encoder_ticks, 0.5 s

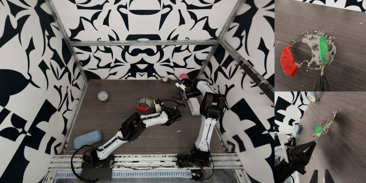R joints -10 133 109 -92 -64 -61, 408 -230 151, -1 92 -39, 56 -32 -76, 12. L joints -64 144 120 -58 -59 -81, 348 -80 86, 80 34 -50, 38 -93 -2, 1. Camera -116 62 885, 62 -1 -78, -1 -100 1
1930,3561,3291,999,1325,1353,12,1323,3691,3417,1385,1374,1122,1

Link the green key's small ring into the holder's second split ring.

1930,3561,3291,999,1325,1353,12,1303,3716,3388,1446,1307,1122,0
